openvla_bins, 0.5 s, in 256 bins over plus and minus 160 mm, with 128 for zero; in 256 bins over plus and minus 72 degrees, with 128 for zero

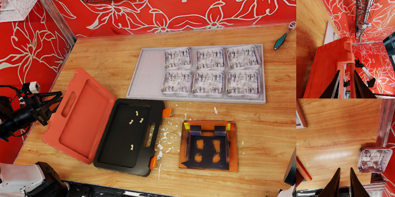R 433 60 602, 30 50 81, 91 11 -41, 24. L -278 -2 741, 83 -49 25, -7 -54 -84, 32. Camera 705, -26 -56 -79

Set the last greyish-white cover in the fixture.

162 152 120 123 129 135 67 128 128 128 128 128 128 88
